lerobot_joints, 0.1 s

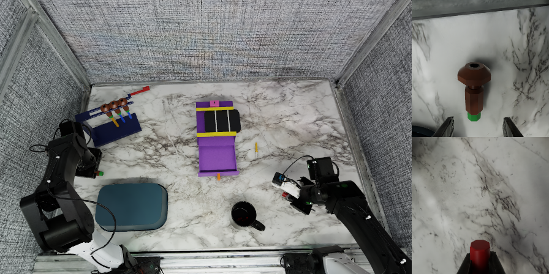R joints 6 69 41 -50 -16 -53, 211 -238 66, 17 28 -94, 86 -50 0, 15. L joints 22 108 77 -53 -6 -61, 333 459 51, 4 14 -99, 99 -11 3, 47. Camera 32 49 914, 44 -1 -90, -2 -100 0
{"right_j1.pos": 6.4, "right_j2.pos": 68.8, "right_j3.pos": 41.1, "right_j4.pos": -50.4, "right_j5.pos": -15.6, "right_j6.pos": -52.5, "right_grip.pos": 16, "left_j1.pos": 21.9, "left_j2.pos": 108.2, "left_j3.pos": 77.4, "left_j4.pos": -53.2, "left_j5.pos": -6.0, "left_j6.pos": -61.4, "left_grip.pos": 50}

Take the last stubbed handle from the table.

{"right_j1.pos": 6.4, "right_j2.pos": 68.8, "right_j3.pos": 41.1, "right_j4.pos": -50.4, "right_j5.pos": -15.6, "right_j6.pos": -52.5, "right_grip.pos": 0, "left_j1.pos": 21.9, "left_j2.pos": 109.4, "left_j3.pos": 77.5, "left_j4.pos": -54.3, "left_j5.pos": -6.2, "left_j6.pos": -60.9, "left_grip.pos": 51}
